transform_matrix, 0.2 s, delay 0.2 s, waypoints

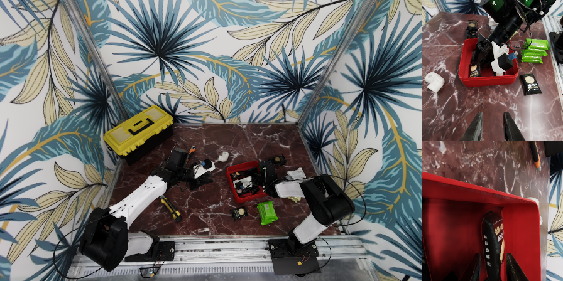R 335 -118 32, 53 58 -61, 66 16 73, 27. L 251 53 174, 13 -83 -53, -99 -16 1, 22. Camera -109 70 895, 62 -3 -78, -2 -100 2
right matrix: -0.527 0.663 0.532 0.335 0.795 0.162 0.585 -0.118 0.302 0.731 -0.613 0.032; gripper: 0.027
left matrix: 0.098 -0.987 0.129 0.251 -0.526 -0.162 -0.835 0.053 0.845 0.014 -0.535 0.174; gripper: 0.022

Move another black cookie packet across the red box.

right matrix: -0.550 0.656 0.516 0.301 0.779 0.182 0.600 -0.152 0.300 0.732 -0.611 0.083; gripper: 0.031
left matrix: 0.096 -0.987 0.129 0.251 -0.526 -0.160 -0.835 0.053 0.845 0.012 -0.535 0.174
